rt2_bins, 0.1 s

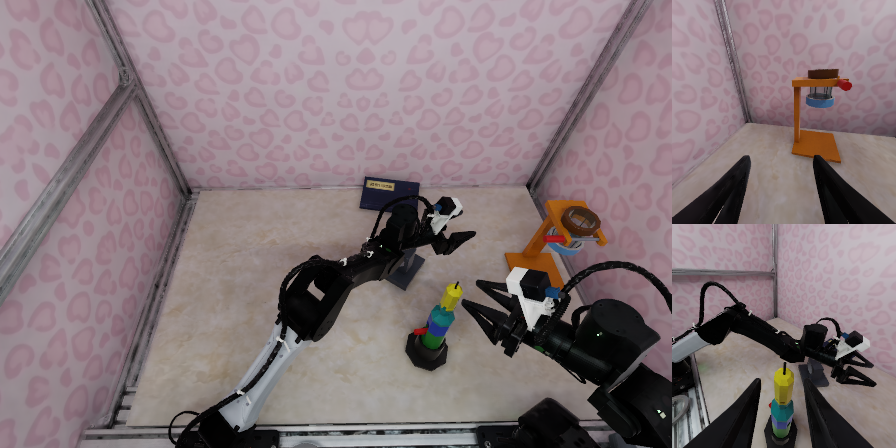R 178 -153 323, 68 72 -17, 73 -68 4, 45. L 452 -236 176, 25 -97 2, -97 -25 -5, 65. Camera -108 85 871, 63 -1 -78, -1 -100 0

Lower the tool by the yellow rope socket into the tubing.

0 128 128 128 128 128 128 131 128 128 128 128 128 128 75
